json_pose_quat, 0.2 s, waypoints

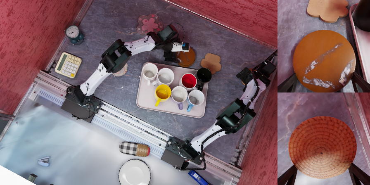R 482 -453 57, 29 -11 -95, -40 -92 -1, 95. L 471 -53 27, 17 -68 -71, -97 -25 1, 94. Camera -53 -59 1299, 17 9 -98, 44 -90 0
{"right": {"position": [0.482, -0.453, 0.057], "rotation": [0.026, 0.967, -0.203, 0.153], "gripper": 0.095}, "left": {"position": [0.471, -0.053, 0.027], "rotation": [0.237, 0.733, -0.563, 0.300], "gripper": 0.094}}

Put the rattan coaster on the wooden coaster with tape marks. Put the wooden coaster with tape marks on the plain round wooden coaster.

{"right": {"position": [0.481, -0.452, 0.054], "rotation": [0.026, 0.968, -0.201, 0.149], "gripper": 0.092}, "left": {"position": [0.471, -0.054, 0.027], "rotation": [0.235, 0.730, -0.567, 0.301], "gripper": 0.087}}
